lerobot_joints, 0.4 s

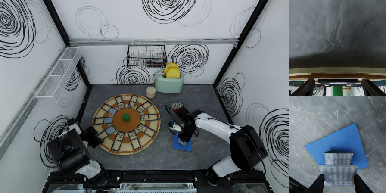R joints 30 89 55 -56 -1 -29, 220 -182 67, 0 0 -100, 84 -54 0, 51. L joints 33 87 40 -41 28 -96, 233 370 38, 31 -37 -87, 76 65 0, 74. Camera -123 66 885, 64 0 -77, 0 -100 0
{"right_j1.pos": 29.7, "right_j2.pos": 88.9, "right_j3.pos": 54.9, "right_j4.pos": -56.4, "right_j5.pos": -1.1, "right_j6.pos": -28.7, "right_grip.pos": 53, "left_j1.pos": 33.2, "left_j2.pos": 87.1, "left_j3.pos": 40.2, "left_j4.pos": -40.9, "left_j5.pos": 28.5, "left_j6.pos": -96.1, "left_grip.pos": 78}

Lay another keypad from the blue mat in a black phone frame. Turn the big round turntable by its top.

{"right_j1.pos": 29.7, "right_j2.pos": 88.9, "right_j3.pos": 54.9, "right_j4.pos": -56.4, "right_j5.pos": -1.1, "right_j6.pos": -28.7, "right_grip.pos": 48, "left_j1.pos": 33.4, "left_j2.pos": 89.5, "left_j3.pos": 41.5, "left_j4.pos": -40.9, "left_j5.pos": 28.4, "left_j6.pos": -94.2, "left_grip.pos": 79}
